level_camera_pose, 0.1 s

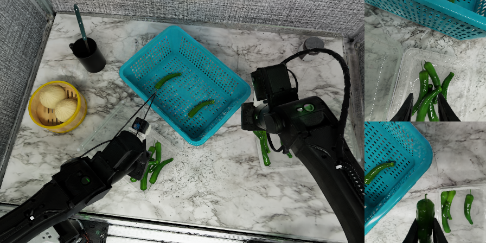R 193 607 197, 1 94 33, 100 -1 0, 17. L -116 668 107, 30 86 40, 89 -10 -44, 33. Camera 756, 0 96 29, 100 0 0
R548652299501594533600499500017 L471667277530586540589490456033

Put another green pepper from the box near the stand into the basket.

R546648299498594535600500505015 L472666277530584545590490458033
